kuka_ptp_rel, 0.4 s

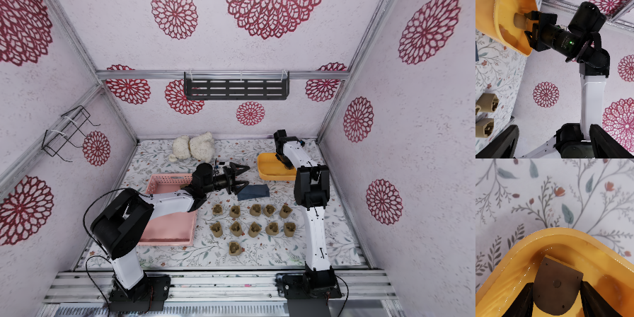R joints 5 143 124 -57 26 57, 544 -327 46, 28 -42 -86, -82 -57 1, 46. L joints -36 109 58 43 33 -102, 361 -80 193, 33 -94 -10, 28 -1 96, 71. Camera -52 -41 799, 64 -1 -77, -1 -100 0

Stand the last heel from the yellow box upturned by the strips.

R: PTP_REL {A1 0.47, A2 -3.57, A3 2.03, A4 -3.96, A5 -0.15, A6 0.91}
R: GRIP(29.6)
L: GRIP(71.8)
